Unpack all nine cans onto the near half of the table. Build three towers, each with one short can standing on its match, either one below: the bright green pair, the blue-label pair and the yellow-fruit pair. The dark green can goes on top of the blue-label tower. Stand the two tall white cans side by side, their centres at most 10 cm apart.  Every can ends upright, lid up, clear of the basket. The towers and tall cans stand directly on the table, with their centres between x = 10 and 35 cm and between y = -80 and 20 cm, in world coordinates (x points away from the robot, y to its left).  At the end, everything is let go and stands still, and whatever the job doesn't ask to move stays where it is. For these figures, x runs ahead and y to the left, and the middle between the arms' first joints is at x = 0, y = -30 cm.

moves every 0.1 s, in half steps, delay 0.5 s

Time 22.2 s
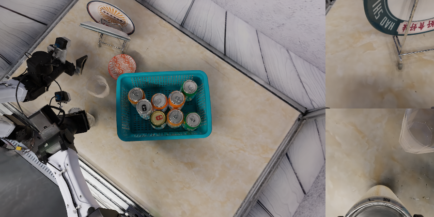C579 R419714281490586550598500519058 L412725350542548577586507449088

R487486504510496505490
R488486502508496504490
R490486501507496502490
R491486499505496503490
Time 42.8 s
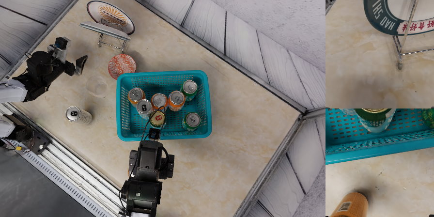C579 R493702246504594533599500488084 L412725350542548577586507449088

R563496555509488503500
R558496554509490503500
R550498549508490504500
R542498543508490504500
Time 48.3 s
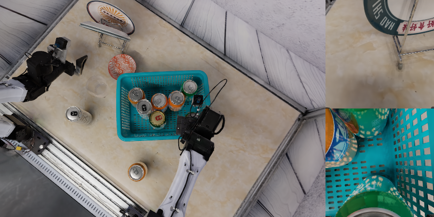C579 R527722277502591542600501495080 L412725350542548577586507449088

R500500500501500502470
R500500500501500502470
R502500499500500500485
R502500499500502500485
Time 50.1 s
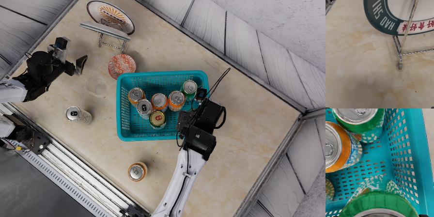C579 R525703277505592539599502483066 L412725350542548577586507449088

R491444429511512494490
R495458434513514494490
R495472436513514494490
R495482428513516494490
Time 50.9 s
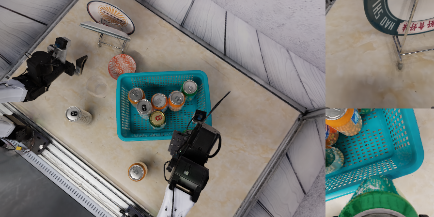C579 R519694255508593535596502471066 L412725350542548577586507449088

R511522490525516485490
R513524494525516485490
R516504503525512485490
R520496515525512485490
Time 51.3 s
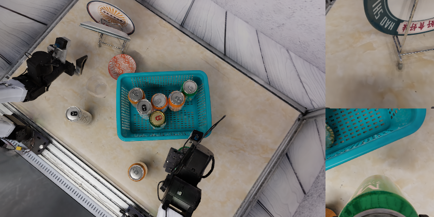C579 R516703241510594532593503463066 L412725350542548577586507449088

R525492523527510485490
R522496522525510485490
R520494521523508486490
R520482523523508486490
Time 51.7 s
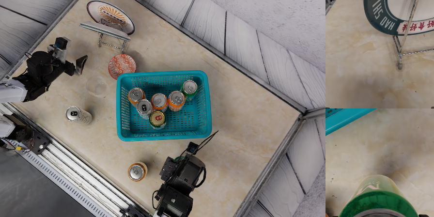C579 R514715235512595530590502457066 L412725350542548577586507449088

R521474525523506486490
R518470523521504487490
R516472522518502490490
R512478517516502490490
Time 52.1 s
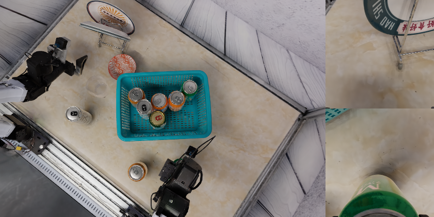C579 R514721234514594531589502454066 L412725350542548577586507449088

R511484513514500491490
R510488511512500492490
R508488510509500495490
R508488510509500495490
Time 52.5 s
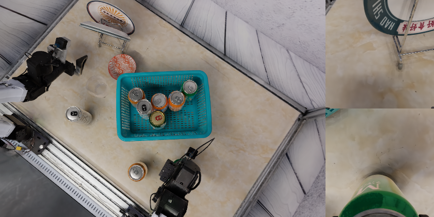C579 R514723234516593533588502452066 L412725350542548577586507449088

R507488508507500496490
R507488508507500496490
R507488508507500496490
R507488508507500496490
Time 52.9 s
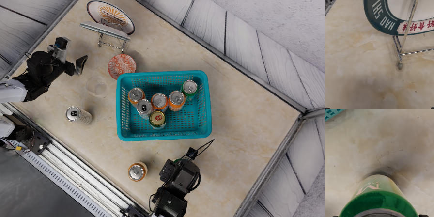C579 R515723234517592534588502452066 L412725350542548577586507449088

R507488508507500496490
R507488508507500496490
R506488506507500496490
R506488504505500496490
R504488505
R504490507
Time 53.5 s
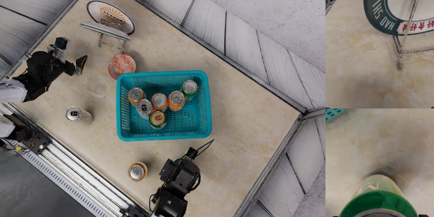C579 R515723235517592535588502452066 L412725350542548577586507449088

R504490507
R503490508
R502492506
R502492506
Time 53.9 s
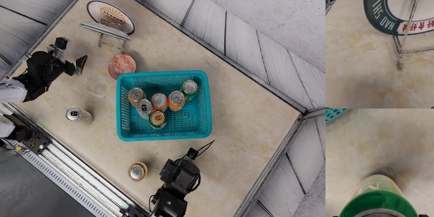C579 R515723234518592536587502451066 L412725350542548577586507449088

R502494506
R501494504
R503496503
R503496503
R501496504
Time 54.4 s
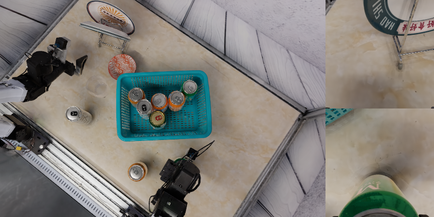C579 R515722235518591537587502451066 L412725350542548577586507449088

R501496504
R501496504
R503496503
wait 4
R499508498
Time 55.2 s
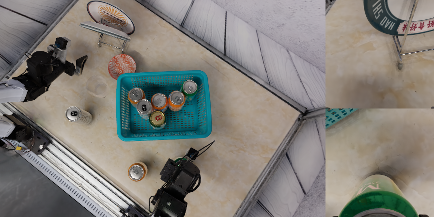C579 R516721235519591537587502451066 L412725350542548577586507449088

R499512498
R497512499500500500520
R497514497498500501520
R496516493497500503515
R490522484491500505500
R487524481490500508500
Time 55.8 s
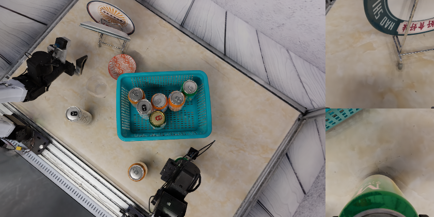C579 R516721236520591538587502451066 L412725350542548577586507449088

R487524479490500508500
R488484483489494506500
R486444490491486505500
R479414513495480504500
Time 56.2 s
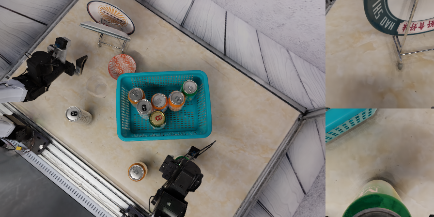C579 R517720238522588541587501451085 L412725350542548577586507449088

R469406534499476503500
R448440539496474506495
R430472542492474507495
R428492543488478508500
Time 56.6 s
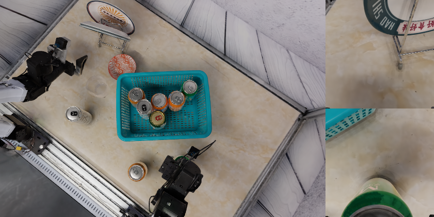C579 R517717237521590539588501453085 L412725350542548577586507449088

R452500527490488508500
R458496531494492506493
R455494536495492504493
R442490553497488503500
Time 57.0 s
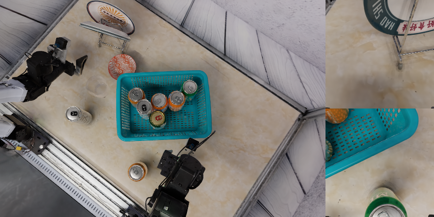C579 R513701246518587546593500464081 L412725350542548577586507449088

R456494540497494503500
R462496538497496503500
R459496541496496501500
R445490556498490501500
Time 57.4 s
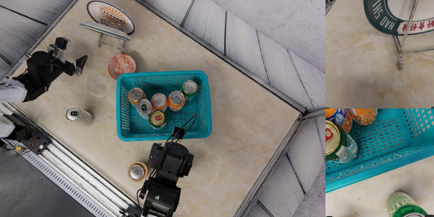C579 R505699252512588547596501473074 L412725350542548577586507449088

R458498539496494501500
R463500535496496501500
R467500534496496501500
R461496541496494501500
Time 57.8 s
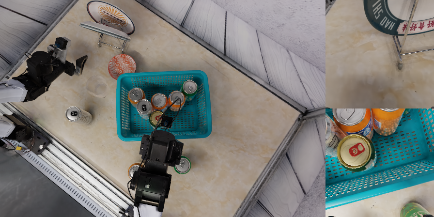C579 R497696261509587548598501480074 L412725350542548577586507449088

R463500535496494501500
R474504523496496499500
R480508515494498500500
R482508515494498500500
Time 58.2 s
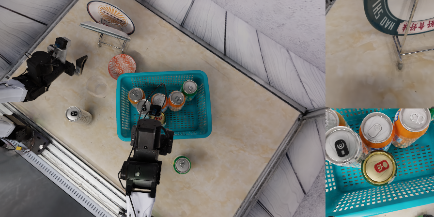C579 R490694268506586550599502486074 L412725350542548577586507449088

R484508514
R485510511
R486510509494500500500
R486510509
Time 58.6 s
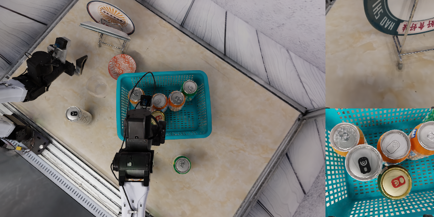C579 R485692274503586551600502491074 L412725350542548577586507449088

R486510509494498500500
R489512506494500500500
R492514503494500500500
R496514499494502500500
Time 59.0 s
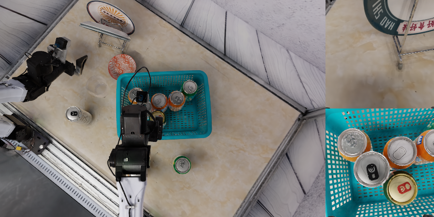C579 R482691276503586552600502492074 L412725350542548577586507449088

R496514499494502500500
R497514499494502500500
R496514499494502500500
R497514499
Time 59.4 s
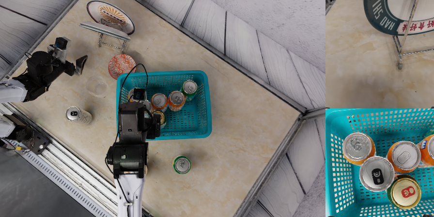C579 R481691278502585552600502493074 L412725350542548577586507449088

R499508498
hold
hold
hold
hold
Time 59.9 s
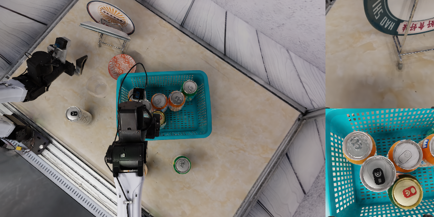C579 R480692278502586550600501493074 L412725350542548577586507449088

R501526516
R502550531
R501556534
R503566533
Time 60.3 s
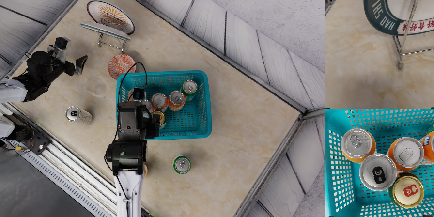C579 R481693278503587549600501492074 L412725350542548577586507449088

R504558530
R504552532
R504546530
R503536522
R503530516
R504528513
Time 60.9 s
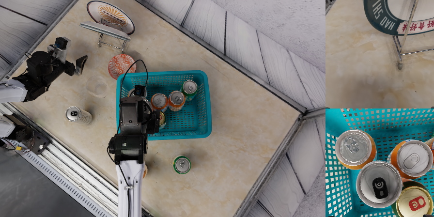C579 R480701282503588548600501492074 L412725350542548577586507449088

R504530511
R503534509
R504536507
R505534509
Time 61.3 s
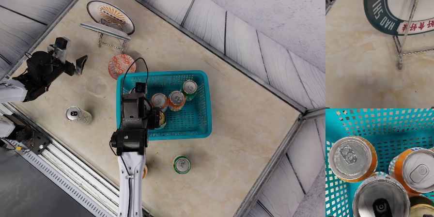C579 R480706286503587549600501492074 L412725350542548577586507449088

R504530507
R504526505
R503520501
R504518499
